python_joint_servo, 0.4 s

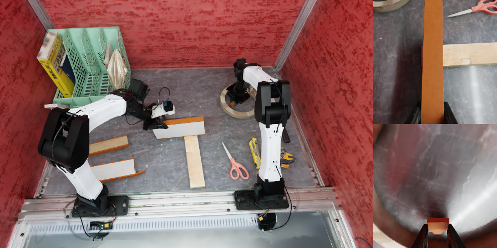R joints 3 135 108 -57 -2 59, 477 -279 23, 10 2 -99, -82 -56 -10, 20. L joints -23 99 66 -35 39 58, 302 60 113, 1 -68 -73, -100 -2 1, 22. Camera -164 -1 848, 53 -3 -85, -4 -100 1
right.servo_j([0.051, 2.348, 1.885, -0.999, -0.037, 1.034])
right.gripper.move(0.020)
left.servo_j([-0.398, 1.733, 1.150, -0.619, 0.680, 1.007])
left.gripper.move(0.022)

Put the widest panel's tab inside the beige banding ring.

right.servo_j([0.035, 2.351, 1.903, -0.907, -0.025, 1.026])
right.gripper.move(0.017)
left.gripper.move(0.000)
